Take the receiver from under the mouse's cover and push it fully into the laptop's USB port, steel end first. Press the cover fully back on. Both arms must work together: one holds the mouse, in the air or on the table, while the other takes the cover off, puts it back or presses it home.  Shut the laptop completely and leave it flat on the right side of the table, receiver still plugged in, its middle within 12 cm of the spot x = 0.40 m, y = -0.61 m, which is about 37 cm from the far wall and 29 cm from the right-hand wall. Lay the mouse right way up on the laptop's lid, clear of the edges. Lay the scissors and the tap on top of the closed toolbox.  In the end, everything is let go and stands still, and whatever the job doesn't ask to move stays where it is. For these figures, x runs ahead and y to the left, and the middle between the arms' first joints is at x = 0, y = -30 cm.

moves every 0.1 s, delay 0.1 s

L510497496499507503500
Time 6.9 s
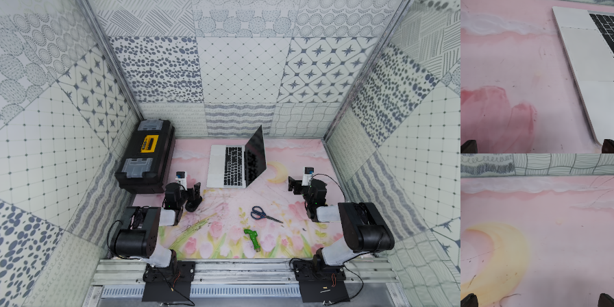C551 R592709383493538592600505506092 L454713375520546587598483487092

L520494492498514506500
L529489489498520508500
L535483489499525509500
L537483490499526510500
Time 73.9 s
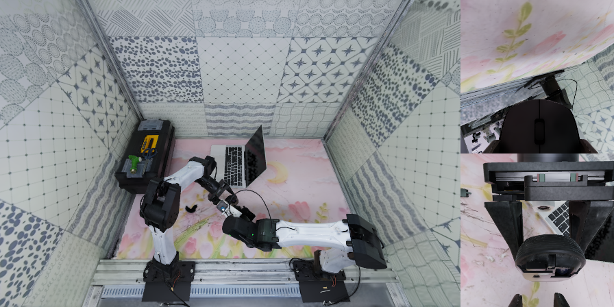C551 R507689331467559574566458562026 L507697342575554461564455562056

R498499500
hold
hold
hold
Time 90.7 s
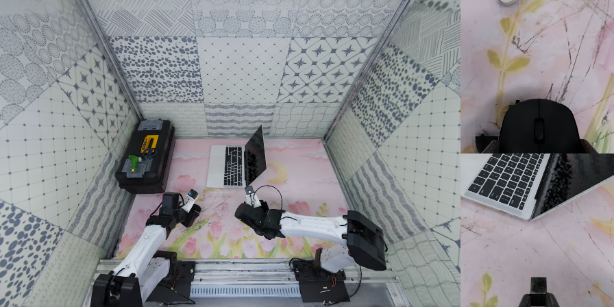C551 R531700345495563578594478524013 L462715339533580550584499445056

L504486497505500498490
L503486498505500498490
L504487498504500499490
L505487498505500499490
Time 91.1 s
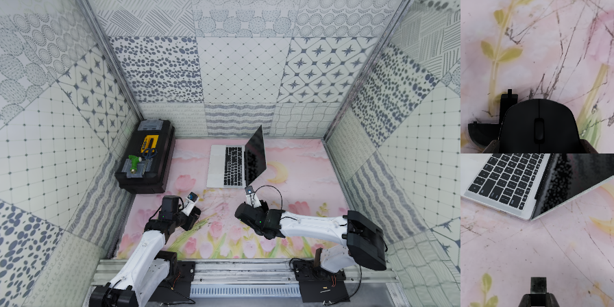C551 R531700345495563578594478524013 L462715335533580549584499445056

L504487499505500499490
L503488502505499498490
L502488505505499498490
L503488507505499498490
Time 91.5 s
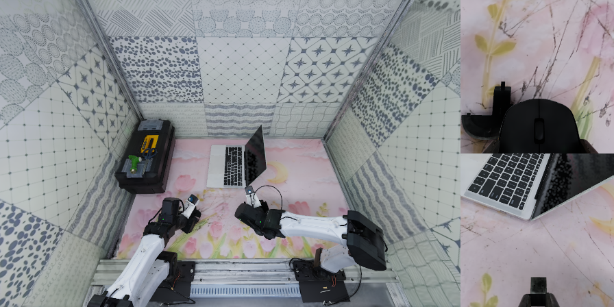C551 R531700345495563578594478524013 L462715333533581549584499445056

L503487508506500498490
L503486509506500498490
L503486509506500498490
L503487509506500499490
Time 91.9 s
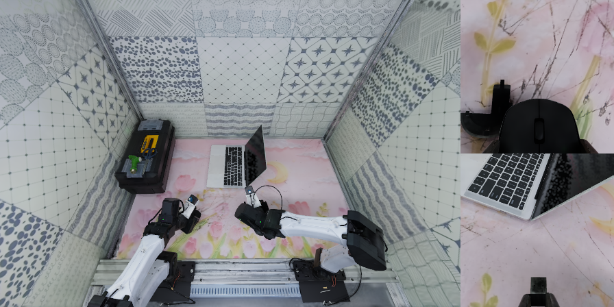C551 R531700345495563578594478524013 L462715333533581549584499446056

L503488508505500499490
L502489508504500499490
L501491507504500499490
L500492506503500500490
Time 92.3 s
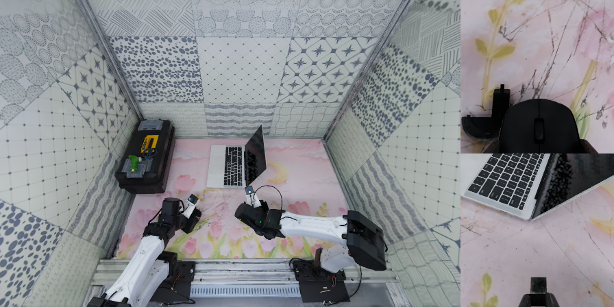C551 R531700345495563578594478524013 L463714333534579551584499445056

L500495504
L500497502
hold
hold
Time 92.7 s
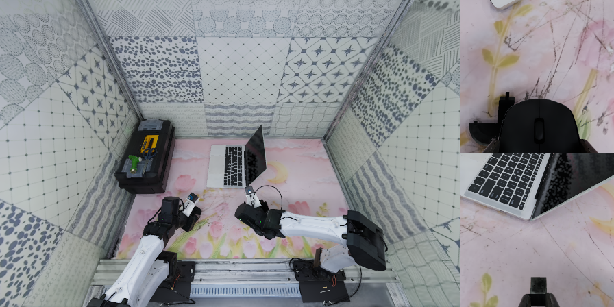C551 R531700345495563578594478524013 L463712335534578553584500445056

hold
L498502512
L496503524500500500490
L495503535
L495502537503502498490
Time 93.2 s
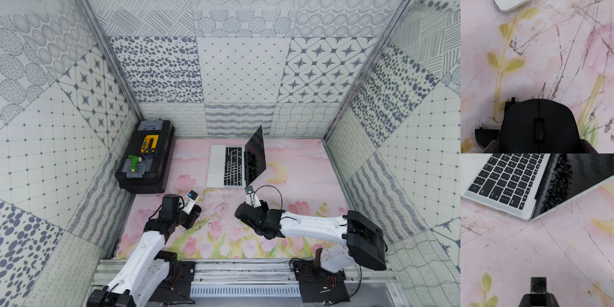C551 R531700345495563578594478524013 L462713338533579552584500446056

L499498528505503498490
L501495525507504497490
L502497522505504497490
L501500518503503498490
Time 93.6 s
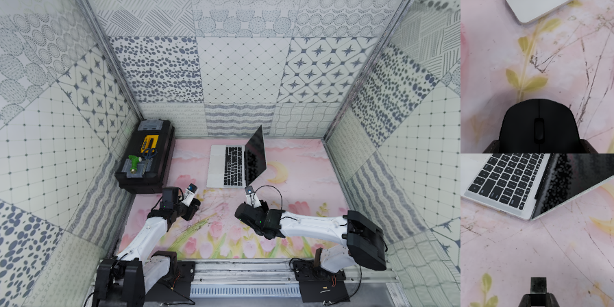C551 R531700345495563578594478524013 L460714347533579552585500447056

L501502514502503498490
L502503512502502498490
L501504509501502498490
L501505505
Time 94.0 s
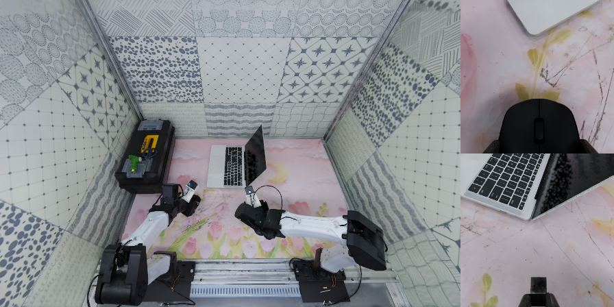C551 R531700345495563578594478524013 L460715352533578553584501446056

L501506503501502498490
L502505502501502498490
L502509500
L502511497
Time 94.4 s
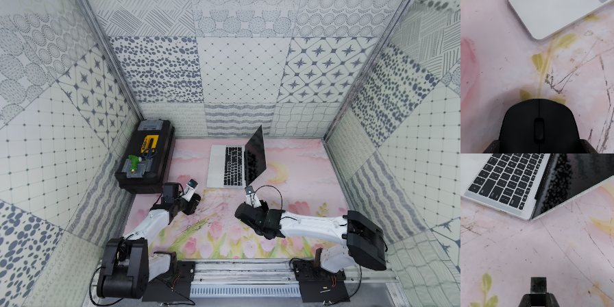C551 R531700345495563578594478524013 L460716354533577554584501446056

L502512495
L501512493498502498490
L501512491497502498490
L501512491497502499490
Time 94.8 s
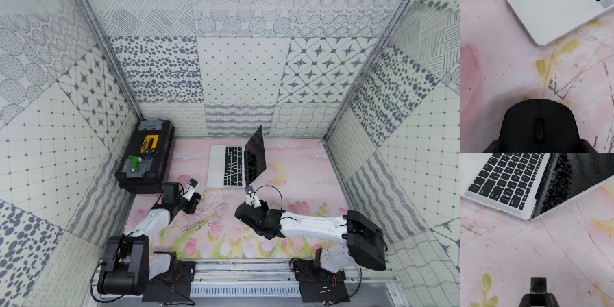C551 R531700345495563578594478524013 L460716355534576556584502446056

L502511490497502499490
L502512490497502499490
L502510491497502499490
L501506495
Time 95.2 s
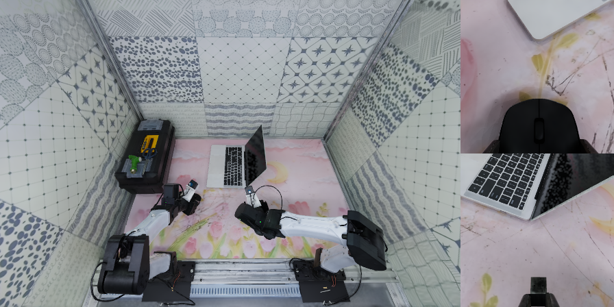C551 R531700345495563578594478524013 L460718354534576554584501445056

L500501498
hold
hold
hold
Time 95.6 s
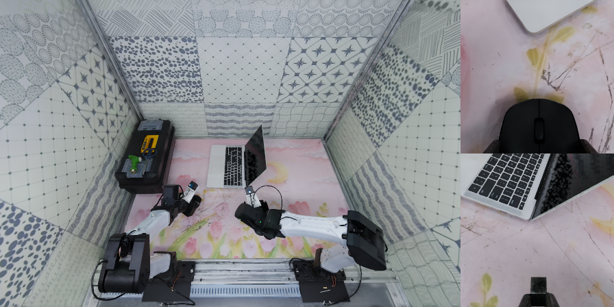C551 R531700345495563578594478524013 L460719353536577553583500444056

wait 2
L500501500
L499501500
L499502500
L499502500
L500503500
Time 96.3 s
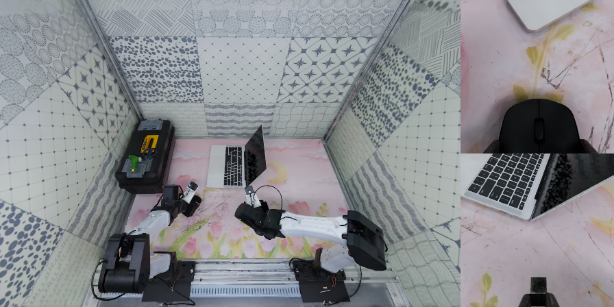C551 R531700345495563578594478524013 L460720353536577553583500444056

L500504500
L500505501
L500505501
L500505501
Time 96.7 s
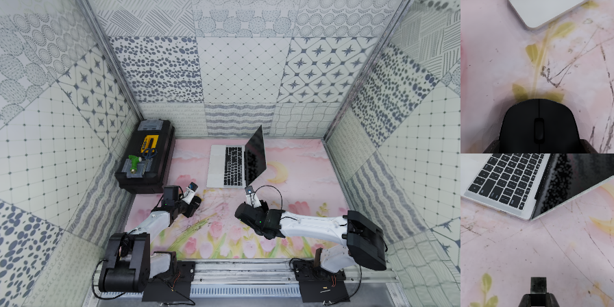C551 R531700345495563578594478524013 L460721352536577553583500444056

L500504501
L500505501
L500505501
L500505500
